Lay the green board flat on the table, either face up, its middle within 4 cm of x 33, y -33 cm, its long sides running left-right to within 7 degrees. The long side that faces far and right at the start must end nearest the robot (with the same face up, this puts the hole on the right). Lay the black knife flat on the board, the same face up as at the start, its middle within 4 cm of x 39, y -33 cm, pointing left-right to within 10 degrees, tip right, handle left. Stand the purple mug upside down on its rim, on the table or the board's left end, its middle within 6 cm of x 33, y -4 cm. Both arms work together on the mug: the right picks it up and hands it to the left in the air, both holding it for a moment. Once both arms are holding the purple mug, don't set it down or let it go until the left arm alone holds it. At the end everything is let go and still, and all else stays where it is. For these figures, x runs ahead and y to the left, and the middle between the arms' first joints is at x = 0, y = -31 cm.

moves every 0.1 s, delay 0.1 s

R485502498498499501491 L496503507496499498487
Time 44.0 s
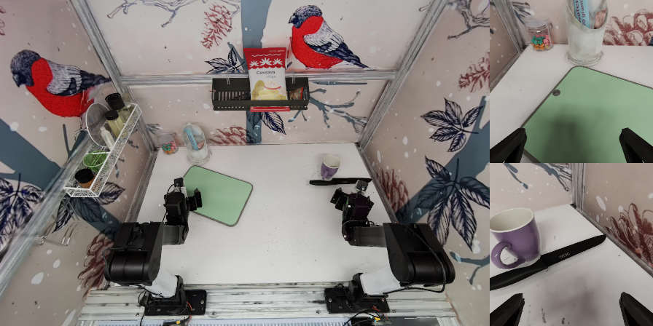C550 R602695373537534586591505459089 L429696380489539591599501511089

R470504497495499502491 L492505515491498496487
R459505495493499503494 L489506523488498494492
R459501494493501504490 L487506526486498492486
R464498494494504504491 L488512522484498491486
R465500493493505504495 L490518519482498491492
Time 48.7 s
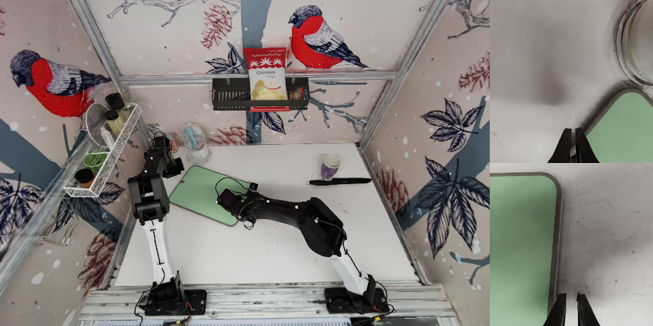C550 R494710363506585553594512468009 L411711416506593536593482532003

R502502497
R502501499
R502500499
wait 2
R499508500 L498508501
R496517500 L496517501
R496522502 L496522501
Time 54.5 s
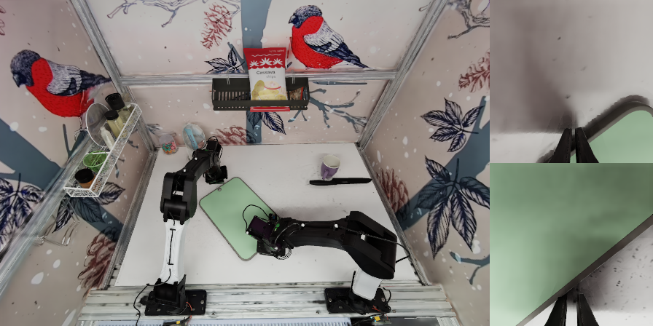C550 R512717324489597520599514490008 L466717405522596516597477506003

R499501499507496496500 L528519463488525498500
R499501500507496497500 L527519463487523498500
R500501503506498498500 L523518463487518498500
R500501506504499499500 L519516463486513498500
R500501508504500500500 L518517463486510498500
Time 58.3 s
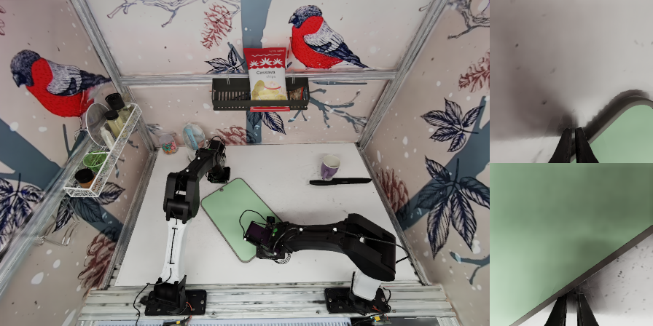C550 R512716322491597522599510494008 L468715404523597513597479490003

R514472527498497505500 L491479471497505500500
R515482534497497505500 L488488459496506500500
R515490535496495504500 L487484457498506500500
R512492533495492505500 L489479462502507499500
R508492533495491506500 L490482464503507499500
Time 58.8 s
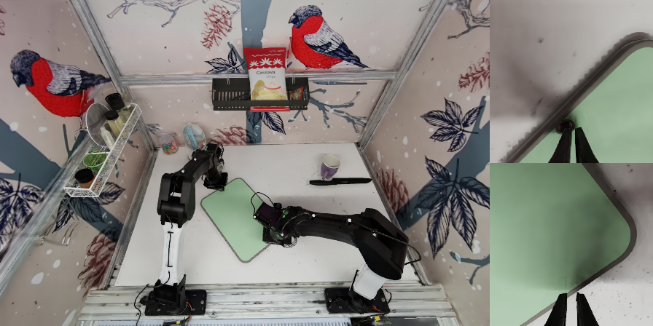C550 R518710336487597520599515493008 L465714388522597501597478488003

R509495535495491506500 L491483466504507499500
R509498533495491505500 L491484467504507499500
R508498532495491505500 L490485467504507499500
R508496533495491506500 L490486466503507499500
R509496534495491506500 L490487465503507499500
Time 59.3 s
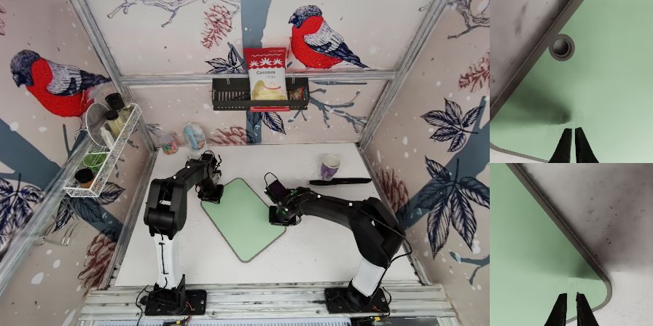C550 R524709352481597516598520496008 L461713371522597496596477482003

R509496532495491506500 L491488465503507498500
R508501527495492505500 L490489463502507498500
R505505520495492505500 L491489466502507498500
R503507513495493505500 L492490470503506499500
R502506509495494504500 L494491475503505499500
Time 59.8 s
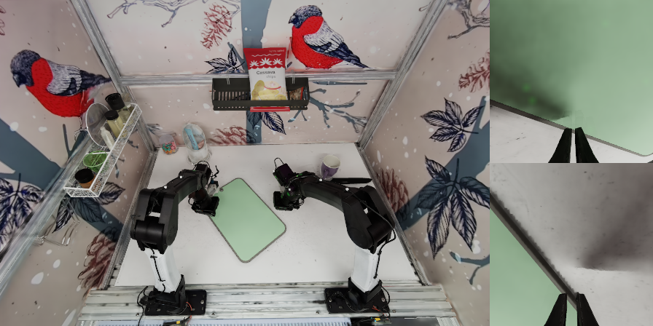C550 R528711366476596511597524500008 L458711354523597491594476476003

R499502504496495504500 L495495479503505499500
R497498501498496504500 L496498484503504499500
R497497497498497503500 L496499487503504499500
R497497497498498503500 L497499491503503499500
R498497497498498503500 L497497493504503499500
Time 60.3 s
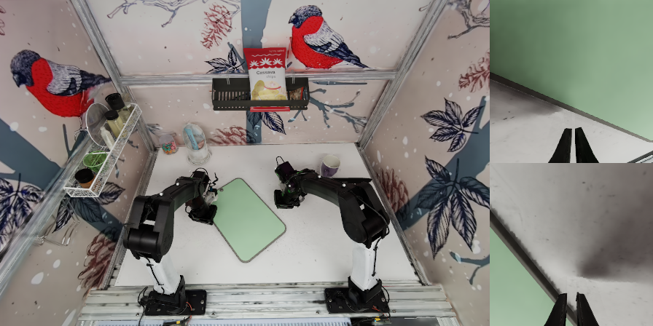C550 R528712368475596510597525502008 L457713348522597488593475474003

R498497498498498503500 L497497494504502499500
R498497498498499503500 L497497493504502499500
R498497498498499503500 L497497494504502499500
R498497498498499502500 L498497496504502499500
R498497498 L498496498504502499500
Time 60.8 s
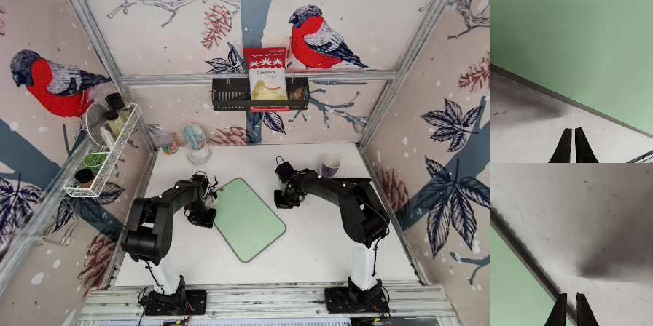C550 R528712368475596509597525502008 L456714345522597487593475473003

R498497498 L498495500504502499500
R498497498 L498494501504502499500
R499498498 L499494501504501499500
R499498498 L499494501504501499500
R499498498 L499494500504501499500
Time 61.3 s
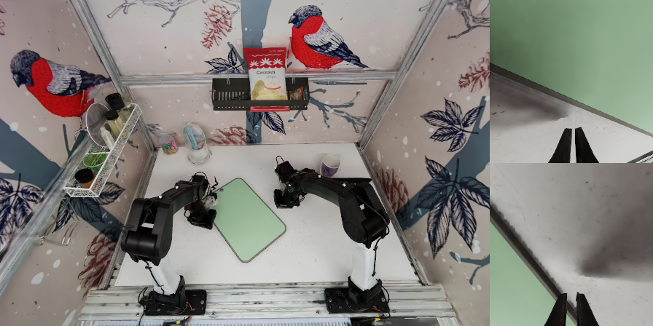C550 R528712368474596509597526502008 L456714345522597487593475472003

R499498498 L499494500504501499500
R499499498 L499494500504501499500
R499498499 L499494500504501499500
R499499499 L499494500504501499500
R499498499 L499495501503501499500
R499499499 L499498501
R499498499
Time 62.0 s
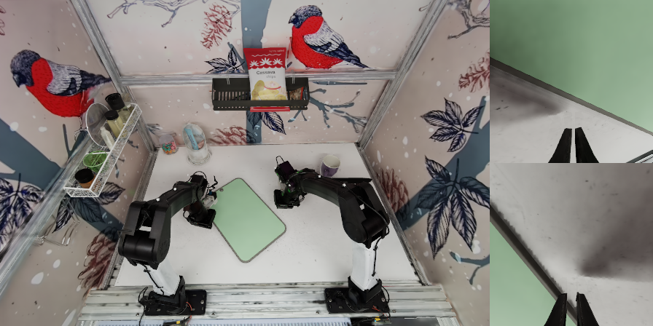C550 R528712367474596509597525502008 L456712345523597490592475471003

R499498499
R499498499
R499498499
R499498499
hold
hold
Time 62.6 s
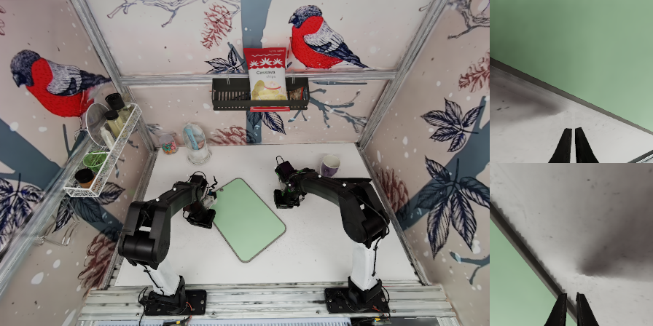C550 R528711367473596508596527503008 L456712345523597490592475471003

hold
hold
hold
hold
R499506500501500501500 L500506499
R498514499 L500514499501499500500
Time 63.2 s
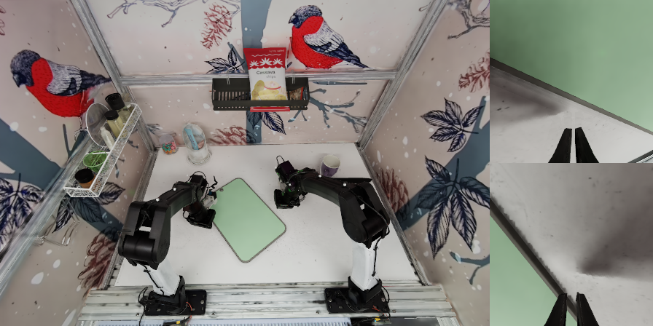C550 R528711367473596507596527503008 L456713345523597490592475471003

R497520498 L501519499
R498525497 L502520501
R497523496 L504517505
R496520496 L505517505
R494515496 L506515504
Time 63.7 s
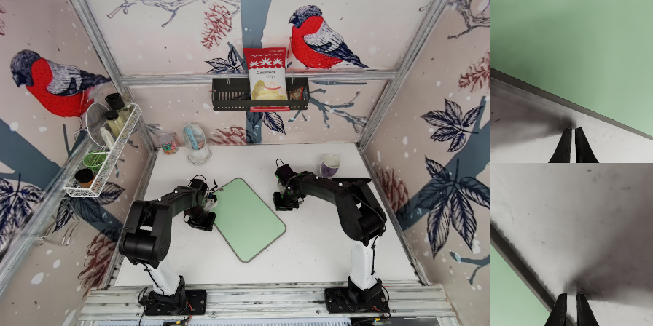C550 R527717367472596507596527503008 L456718344524597492592475470003

R494513495 L507514503
R492515491 L508512503
R491516488 L510511505
R488516486498499501500 L514509508499500498500
R488514485497499502500 L516507509500500497500
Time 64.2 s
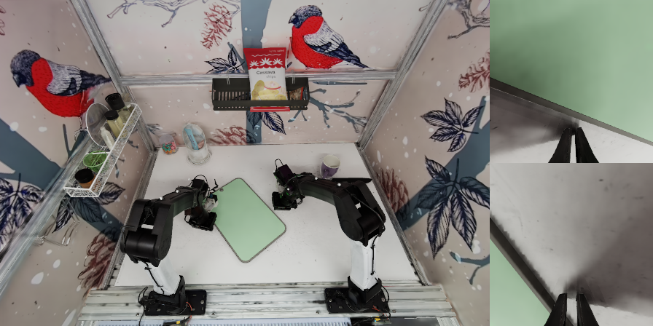C550 R525717368470595510595530504008 L457718345524597492592475471003

R489515478496499501500 L514506515501501497500
R488514471496499500500 L513506521502502499500
R493513461497500496500 L511507527502503503500
R497513452497500492500 L512507534504504506500
R500513443496499490500 L518506544507506508500
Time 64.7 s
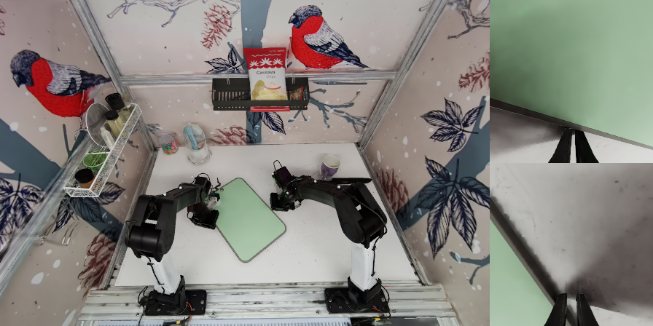C550 R523717367471594518596529503008 L458718347522597486592475471002

R502514435494498490500 L524507553510507508500
R503515435493498491500 L533506556512507506500
R503513437493498493500 L541504555512506503500
R501512441492498495500 L547504549511505500500
R501511445492498496500 L552504543508505497500
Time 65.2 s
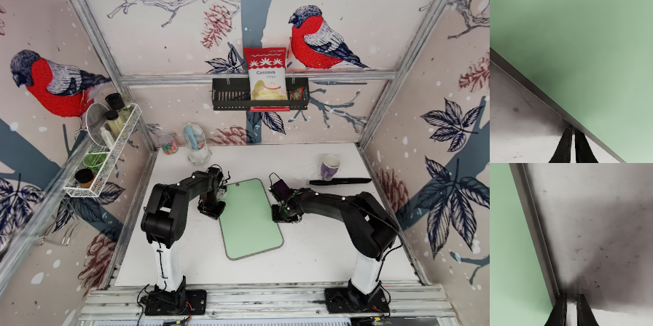C550 R527717353484596521599516504008 L462718361505599491592492462002

R500510449493499497500 L555505535506505495500
R500511453494500497500 L555505528503505495500
R498510457495499498500 L556507521501505495500
R497509461496499499500 L557507516499505494500
R496510464496499500500 L558508511498505494500
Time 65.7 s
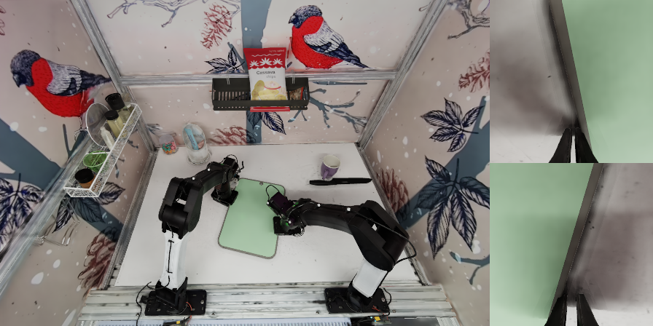C550 R529717341491598519600509504008 L475718376503600500590497457002

R495509466496499500500 L558509507496505494500
R492508468496500501500 L557510502495505493500
R490507469497500501500 L557511500494505493500
R486506471497500502500 L557512497494505492500
R482504473497500503500 L558513496493505491500
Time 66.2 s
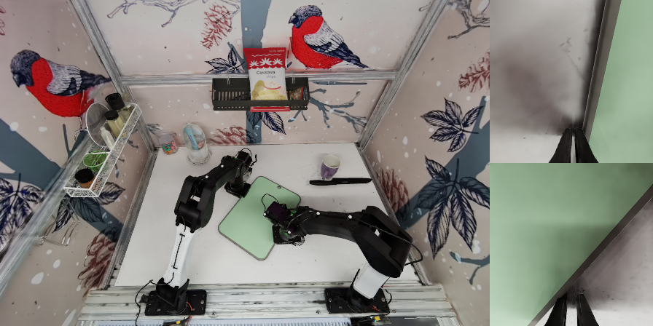C550 R528717333494598518600505505008 L489718386506600505588497452002

R476504477497500505500 L558513493493505489500
R470505481498500506500 L557515492493505488500
R461503487498500507500 L554516489493505487500
R455502491498500508500 L552518489493505485500
R449501497499500510500 L550519486493505484500
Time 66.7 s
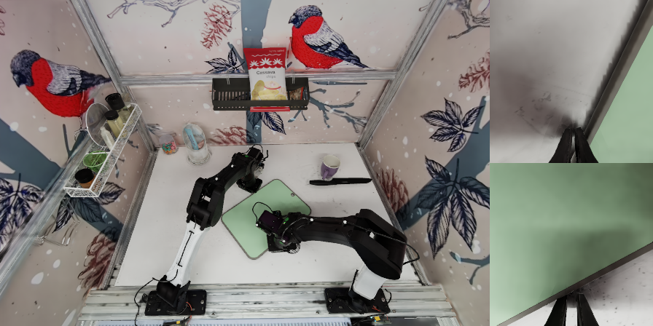C550 R520717326494599514600505507008 L503718391518598508584489447002

R447502502500500512500 L548520484493505483500
R458503506501501511500 L540520481493504487500
R461502510502502511500 L537522479493504487500
R464503513503502510500 L532522478492504488500
R463502514504501510500 L530523476492504488500
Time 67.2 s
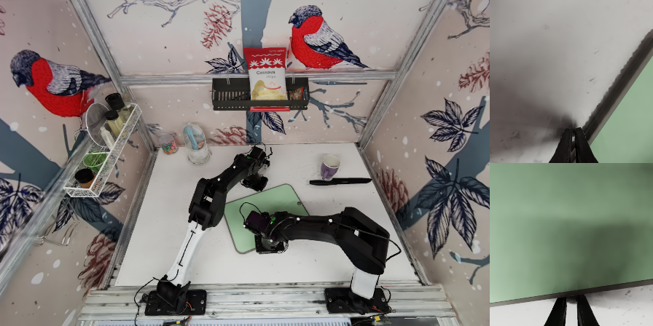C550 R509717325487599508599512508008 L513718394534593511580477444002

R470502513505501508500 L525522475491504492500
R474503513505502508500 L522522473490504493500
R476504514505502508500 L521522472490504494500
R477505515505502507500 L520523471490503494500
R477506515505502507500 L518523471490503495500
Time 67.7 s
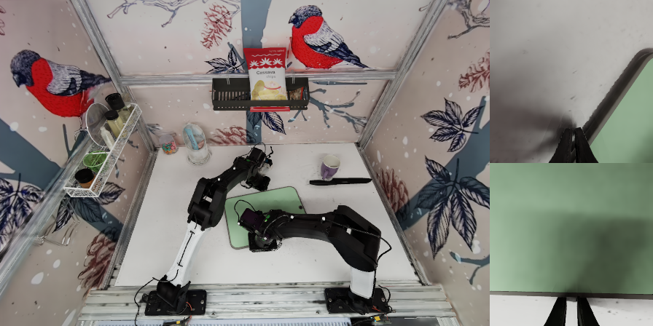C550 R502717326482598506598518509009 L518718394546588512575469442002

R479505515505501507500 L518524471490503496500
R480505515505501506500 L517524470490503497500
R481506515505502506500 L517524470490503497500
R484508515506502505500 L514525470490503499500
R487508514506502504500 L512525469489503501500
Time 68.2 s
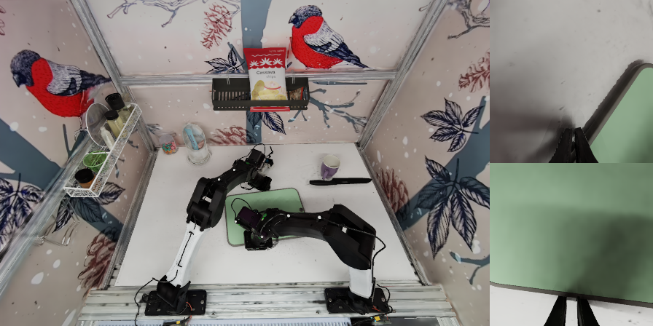C550 R498717327477597505597522509009 L521717395553584514572464441002

R491507514506502503500 L510526469488503502500
R492506513506502503500 L509525468488503503500
R493506513506502502500 L508525469488503503500
R500500500500500500500 L500500500500500500500
hold
L501501498
L501502497
L501502497
L501502497
L502502496
L502502496
L501502496
L501502497
L501502497
L501502496
L502502496
L502501496
L501502496
L501502497
L501502497
L501502497
L501502496
L502502496
L501501497
L501502497
L500502497
L501502497
L501502497
L500502497
L500502497
L500502497
L501502497
R500501502501500500500 L500504495498500501500
R501503504502501499500 L500507492496500501500
R501504507504501499500 L499510489494501501500
R501504509505501499500 L499512486493501502500
R501505511506502498500 L502514483492501502500
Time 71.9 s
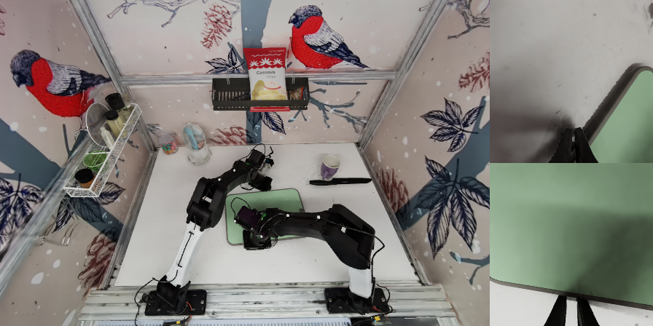C550 R497717327476597505597523509009 L521717395554583514572464441002

R500505513508502498500 L504516479491501503500
R499505513507502498500 L508517478491501503500
R498505513507502498500 L512517478491501502500
R498505513507502498500 L513518478491501503500
R497505513507502499500 L515518477492502503500
R497505513507502499500 L517519476492502503500
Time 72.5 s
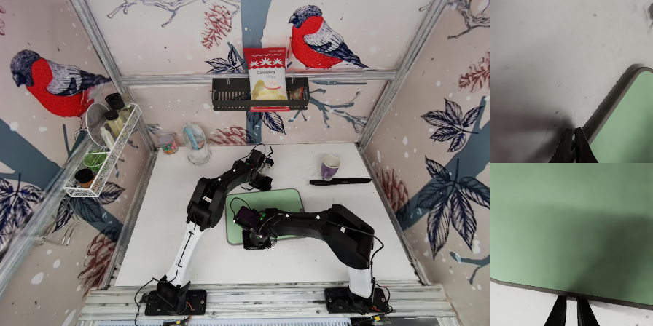C550 R497717327477597505597522509009 L522717394554583514572463441002

R497505512507502499500 L517521475492502503500
R496506512506502499500 L518523475491502503500
R496506512506502499500 L518524474491502503500
R496506511506502499500 L517525475491502503500
R498505510505502499500 L513527476491502503500
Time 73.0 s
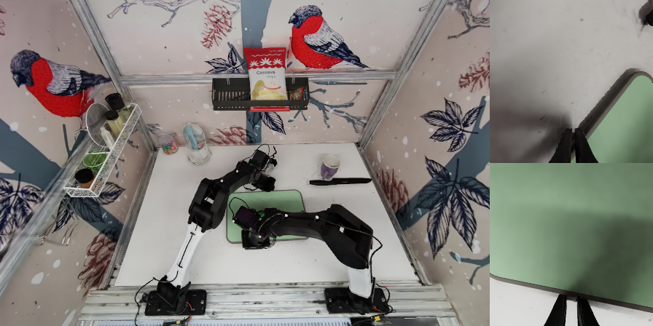C550 R496717328477597507597522510009 L526716393554583515572464440002

R499504509505502499500 L510528477491502503500
R499505509505502499500 L508528478491501503500
R500505509505502499500 L508529478490502504500
R499505509505502499500 L508530477490502504500
R499505509505502499500 L508531477490502504500
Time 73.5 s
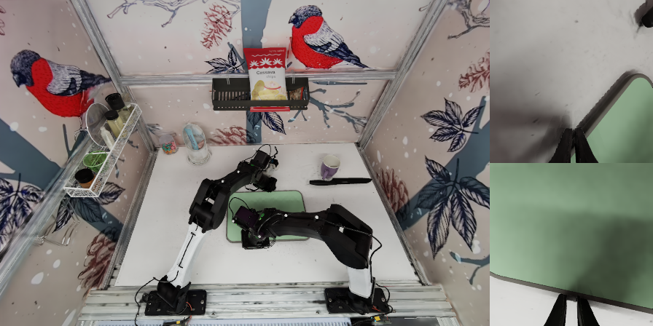C550 R496717328477597507597522510009 L527716393555583515572463440002

R500500500500500500500 L500500500500500500500
hold
L500502498
L501502497
L501502497
L500502497
L500502498
L500502498
L500502498
L500502498
L500502498
L500502498
L500502498
L500502498
L500502498
L500502498
L500502498
L500502498
L500502498
L500502498
L500502498
L500501498
L500502498
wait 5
R502483499 L499482502501501499505
R503466497501500500500 L497464506503501498505
R503467497 L487457500509503494513
R502470496 L477453495516504490512
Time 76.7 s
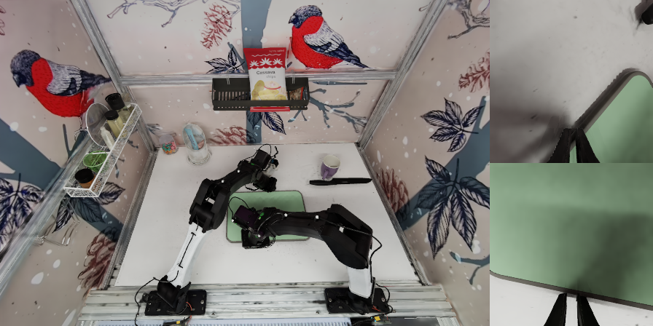C550 R496714329479597508597521510009 L526715391553584511572462441009

R502477495 L476452496520505488506
R514480503500501500500 L479449507525505485511
R524477513501501500500 L485448515529505483511
R532473520503501500500 L484450511530506483507
R538473524503501500500 L483449509530506484511
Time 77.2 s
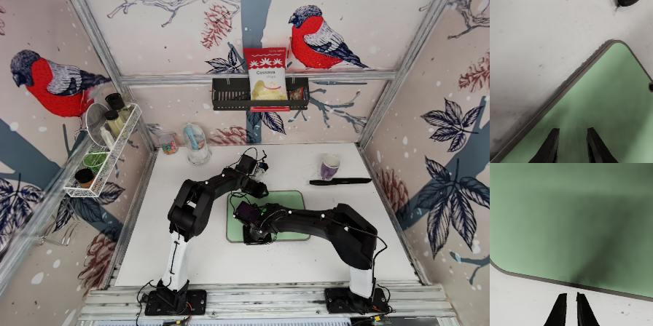C550 R500710334479597511598520508009 L512708381561578517566462435025

R540476520503500499500 L484446510531506483511
R540480518502498498500 L483445509532507483506
R528485507501497498500 L491452513527505486500
R528484508501497498507 L490453511527506487511
R530483510501497499507 L488452508528506487511
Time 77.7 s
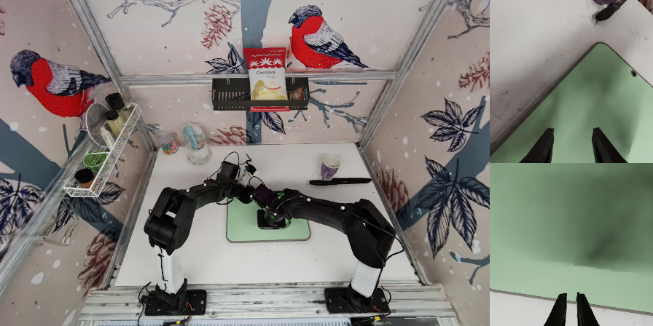C550 R513705345482597516598517505011 L504700378571565527559467426040

R536481514502498499500 L480452500529506486507
R540479519502499499505 L476449500530506485512
R539479517503498499505 L477446501531506485511
R537480516502498499500 L478446500532507485506
R536480517503497499500 L478447498532507486511
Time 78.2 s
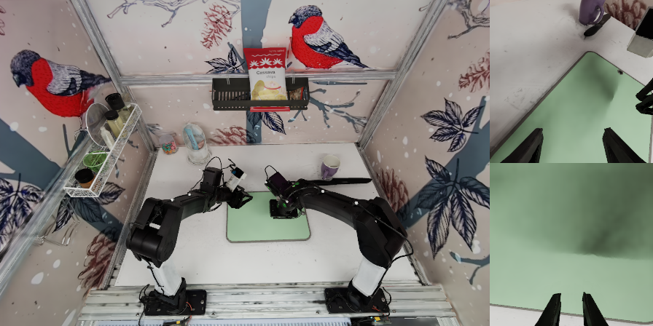C550 R528701356485597520599514503019 L492692371581548534551473418059

R535479518503497499500 L477448496532507486511
R534477519504497499500 L477448494532507487507
R520477511503497501500 L485455498528506490500
R519475513504497501508 L485455496528506491511
R522475515504497501508 L482455494528507491511
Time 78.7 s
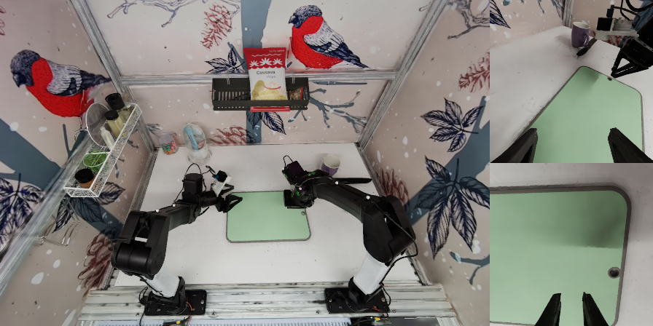C550 R540699364489597522599511501023 L484685368587533538545481413072

R528473520505498501505 L475455489529506490506
R521477514504498501500 L481459493526505492500
R520478513503497501505 L482459491527506492511
R521479514503497501505 L480458488527506491511
R526477519504497501500 L474457484528506490507
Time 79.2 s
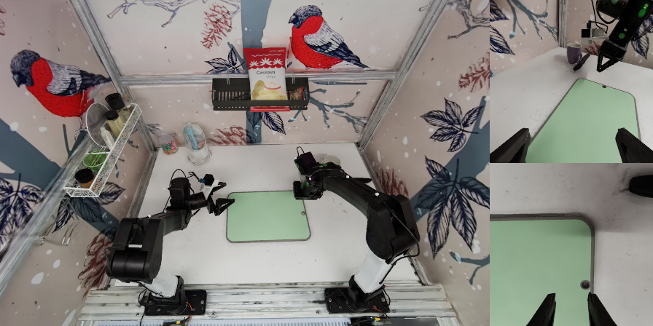C550 R550694372491596527600509501031 L476678364591516538540491409087

R531479523503499501500 L480462489524504493500
R530482522502498500500 L492467493521504497500
R527485521501497500500 L499475496516503499500
R515491510500496501500 L499482498513501500500
R516491510500496501508 L498485499511500500500
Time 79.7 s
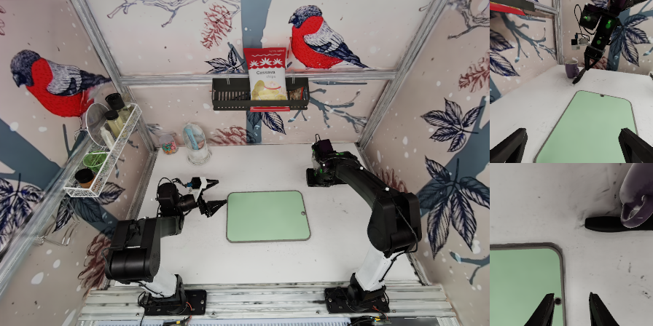C550 R565688384495594534600507498032 L471672362593505536537500407087

R518489513501497501508 L498487500510500500500
R523486521502497501505 L498489500509499500500
R516488515501498502500 L498489500509499501500
R516488514501497502505 L498490501509499501500
R516488514501497502500 L498490501508499501500
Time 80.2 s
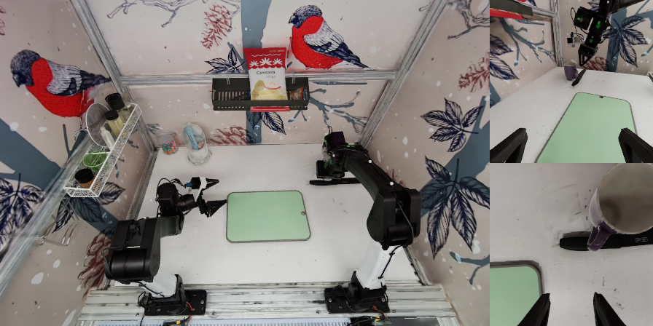C550 R576685392498593537600504496041 L471671361593505536536501407087

R521486520502497502500 L498490501508499501500
R527485522502498502500 L498490501508499501500
R527486522502498502500 L498490501509498501500
R522487520502497502500 L497490502509498501500
R511491512501496503500 L497490502509498501500
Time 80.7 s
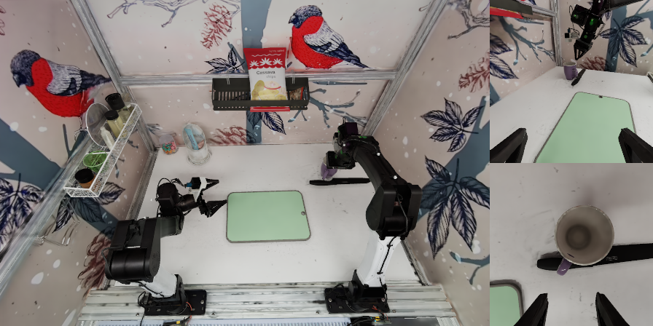C550 R589681403502591541600500494044 L471671361593505536536500407087

R507492509500496504508 L498489501509498501500
R504492507500496504508 L498489501509498501500
R504491509500496504505 L497490501509498501500
R504492507500497504500 L498490501509498501500
R501493504500497504500 L497489502509498501500
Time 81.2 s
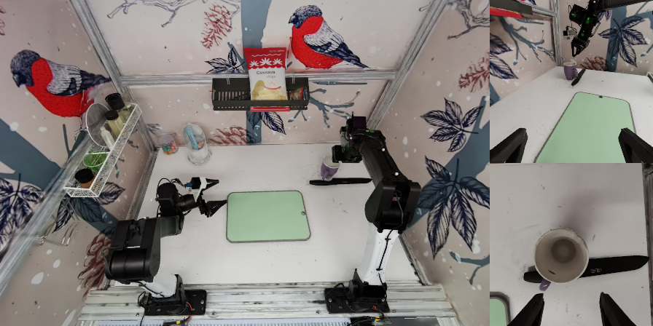C550 R596679408503590543600499494052 L471671361593505536536500407087

R499495502500497504500 L497489502509498501500
R497495501500497505500 L498490501509498501500
R497494503500497505500 L498490501509498501500
R498494504500497505500 L497489502509498501500
R498494503501497504500 L497489502509498501500
